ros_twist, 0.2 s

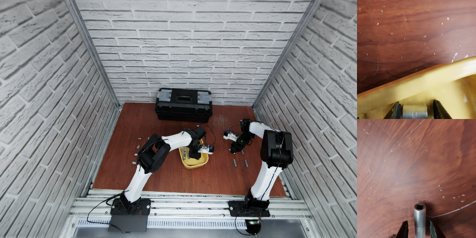R 331 -303 19, -13 25 -96, 66 -70 -27, 24. L 291 -63 19, -5 -33 -94, -99 12 1, 38. Camera -113 66 891, 63 0 -78, 1 -100 1

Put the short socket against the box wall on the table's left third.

right_twist: {linear: {x: 0.000, y: 0.000, z: 0.000}, angular: {x: 0.00, y: 0.00, z: 0.00}}
right_gripper: {position: 0.024}
left_twist: {linear: {x: 0.000, y: 0.000, z: 0.000}, angular: {x: 0.00, y: 0.00, z: 0.00}}
left_gripper: {position: 0.036}
